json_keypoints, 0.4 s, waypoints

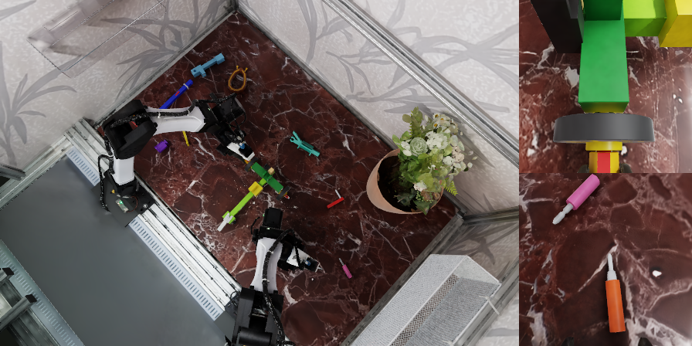R 252 -274 42, 28 -66 -70, -94 -34 -6, 37. L 353 96 35, 3 -74 -68, -100 -4 0, 17. Camera 179 -152 1166, 15 15 -98, 71 -70 0
{"right": {"points": [218.2, -194.8, 125.8, 278.5, -264.2, 43.6, 224.8, -283.4, 40.3]}, "left": {"points": [349.5, 184.7, 116.3, 334.7, 95.6, 35.2, 371.2, 97.0, 35.2]}}

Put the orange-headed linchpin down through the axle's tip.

{"right": {"points": [198.3, -188.5, 95.1, 267.9, -271.0, 35.4, 217.0, -294.8, 35.5]}, "left": {"points": [348.6, 183.4, 115.3, 341.4, 95.0, 33.9, 361.4, 95.8, 33.7]}}
